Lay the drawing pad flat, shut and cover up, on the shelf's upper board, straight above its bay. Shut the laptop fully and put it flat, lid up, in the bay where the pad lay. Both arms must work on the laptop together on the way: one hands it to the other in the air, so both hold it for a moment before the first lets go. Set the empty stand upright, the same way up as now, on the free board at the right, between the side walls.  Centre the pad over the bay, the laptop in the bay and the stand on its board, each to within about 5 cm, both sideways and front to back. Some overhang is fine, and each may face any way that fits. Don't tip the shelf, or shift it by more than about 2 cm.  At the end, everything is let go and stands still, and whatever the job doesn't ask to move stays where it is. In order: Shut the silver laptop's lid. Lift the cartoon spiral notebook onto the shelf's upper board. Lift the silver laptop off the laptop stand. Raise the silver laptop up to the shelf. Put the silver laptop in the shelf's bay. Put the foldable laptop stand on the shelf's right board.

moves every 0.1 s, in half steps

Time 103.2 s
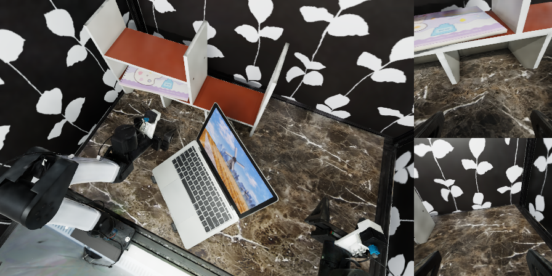C566 R588641263546514588587511453097 L459675343549536580584506446097

R493500510492494497476 L495496504498496490494
R489498520486488493476 L491494510494490483494
R475494542471474484463 L483486521489480461482
R463482560461460476475 L473480532484472444485
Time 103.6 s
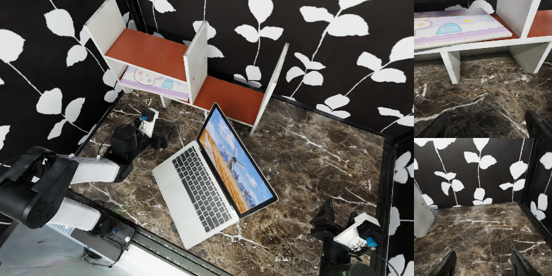C566 R587642266541521588590505457055 L458674344548534581587497450082

R447480574452446471463 L463474540481466428473
R436486577446436467475 L465464544480466417480
R425494573445428465464 L466456546483466409474
R418502567445424465475 L467450548485468404483
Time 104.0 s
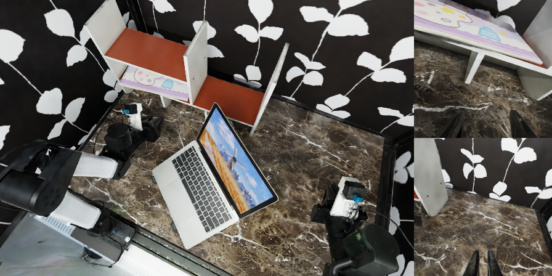C566 R579638280520540589598483486004 L451673349542527586587460470047

R413508561449418468492 L466446546486470401488
R411510555451414469500 L464444547488474400500
R404510549459410472500 L464444542491478401500
R399510543463408475500 L465446540492480403500
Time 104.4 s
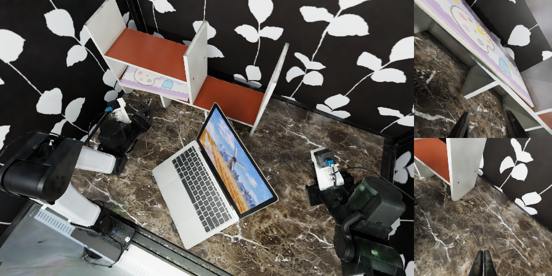C566 R569638292493558581591471529000 L445668355537516591563423487040

R389510536469404479500 L474454531495486419500
R386508533474402481500 L480458524497492435500
R377510524480400485500 L488468518501496458500
R371510516483400486500 L494476511502498475500
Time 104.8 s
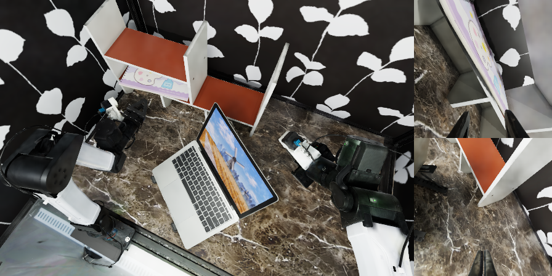C566 R554638301467569564565467569000 L442664358535508593539408493040

R366514505486402489500 L500484509502500486500
R365514497489406490500 L499488507503500492500
R387514482490422493500 L499488507504502494500
R408514475492438497500 L499490507
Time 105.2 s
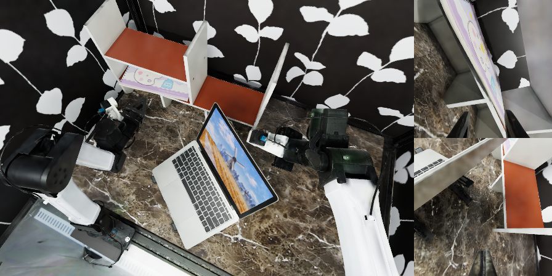C566 R536639305449574544528466590000 L442663358535506593535407493040

R445510470492460501500 L499492507
R467506475493476503500 L500496504
R480504480493486503500
R483502486494490505500
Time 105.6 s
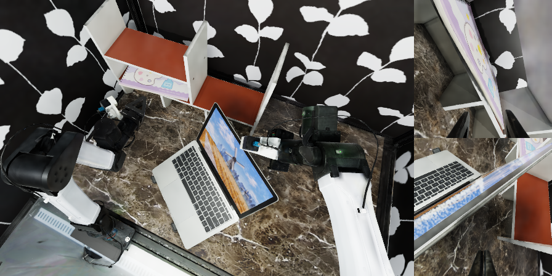C566 R532639303446575538518466592000 L442662359536505593534406492040

R484502489494492505500
R483504492494494505500
R486504493495494504500
R489502494497496503500
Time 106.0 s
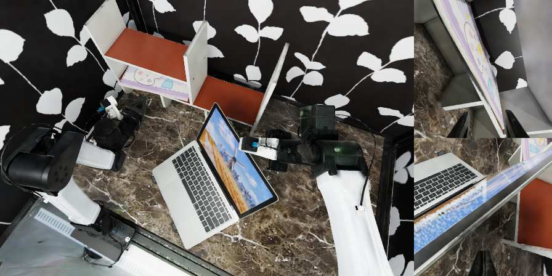C566 R531640302444575535516469594000 L442663359536505593534406492040

R494500496
hold
hold
hold
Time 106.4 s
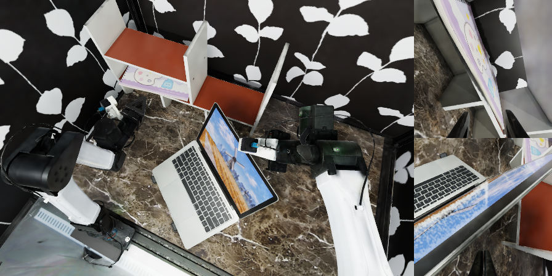C566 R530640302443575534515469594000 L442663359536505593534406492040

R482484488500496500500 L500510504492498492518
R461468476500490500500 L501518508486496484518
R428450457498482501500 L503538516474494466540
R409440444496476500500 L504556520464494453536
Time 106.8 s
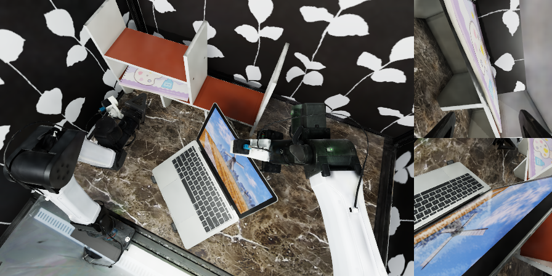C566 R523636299441575530509469595000 L442664361535506593525403497080

R397446432491472500500 L510556533463494455521
R390458424486470498500 L517544543468494464500
R387490419480468496500 L524524553479496477500
R388514421478468495500 L526518558485496487500
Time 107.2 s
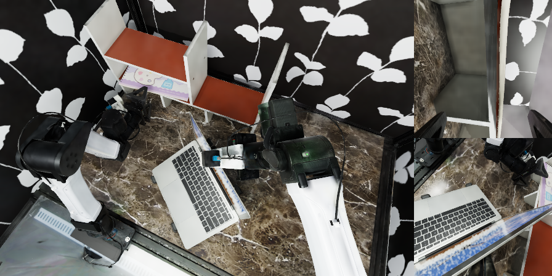C566 R506627291437575520494469595000 L443669368534510593509401508092

R393538423477468493500 L530520552488498492500
R396546428479468492500 L529524546488500497500
R403562434478470490500 L519526527488498499500
R408572440481472491500 L511524510489498500500
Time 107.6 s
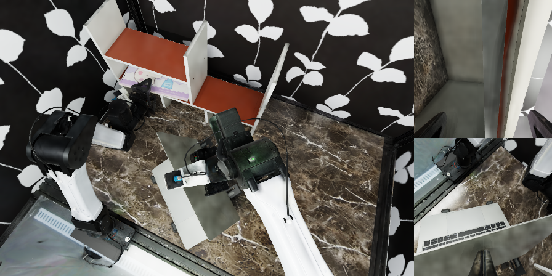C566 R485634278437578498472479594000 L447669377535510593506401509092

R417586447483476490500 L507522497489498500500
R426598452484478489500 L508520494492500501500
R437616462486482489500 L509516496494500501460
R445628470487484490500 L511514495494500501460
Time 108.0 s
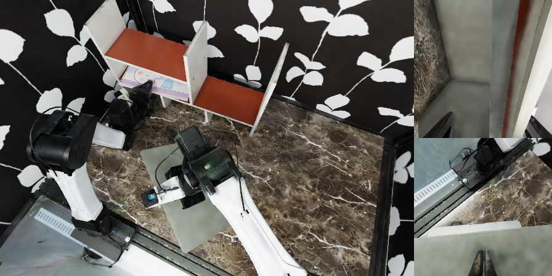C566 R472648269442580483458489590000 L447670377534512593506401511063

R461626482490490491500 L509514496494500501471
R472616491492494492500 L505510498496500500491
R482596499496498495500 L501510497496500500495
R488582503498500496500 L500514496
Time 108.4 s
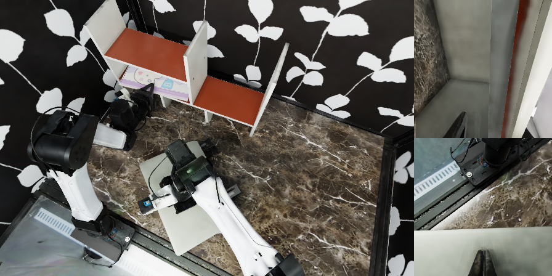C566 R468664266446581476454495589000 L448669377534512593505401510045

R495574504498500496500 L497514488
R500570504496500495500 L494514481
R503570503495502494500 L493514475
R507568501495502494500 L490514467
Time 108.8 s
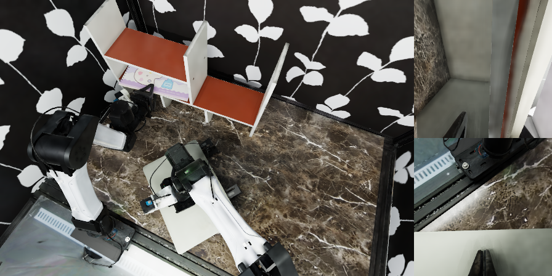C566 R467674267447581475453497588000 L447669376534511593505401510045

R512566501495504494500 L486514464495500502500
R514564502495504494500 L486514464493500503500
R518566505495504494500 L485514465493500503500
R520566506495506494500 L486514464493500503500
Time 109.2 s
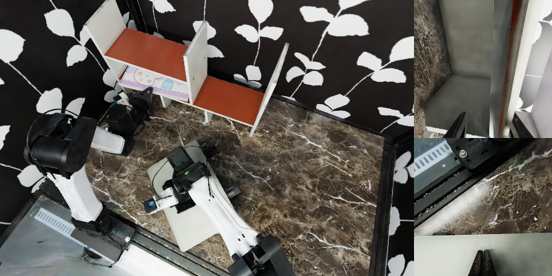C566 R467681267448581474453498588000 L447669372534511593505401510045

R523566507495506494500 L488514473495502502500
R525562506493506494500 L491514480495502502500
R523548507496506495500 L492514486495502502500
R520534506496506495500 L492514486495500502500
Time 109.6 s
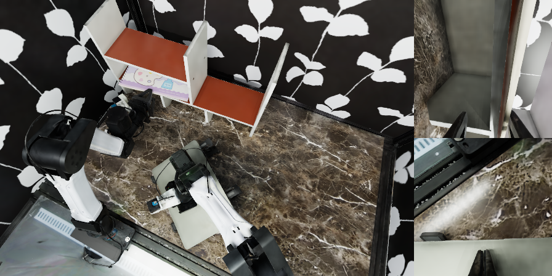C566 R467688267448581473454500589000 L446669371534511593505401510045

R511506500497506497500 L492514486495500502540
R505488496498504495500 L492514486495500502540
R499472492498504495500 L493500494499500503530
R496456491498506495500 L495476504509500500509
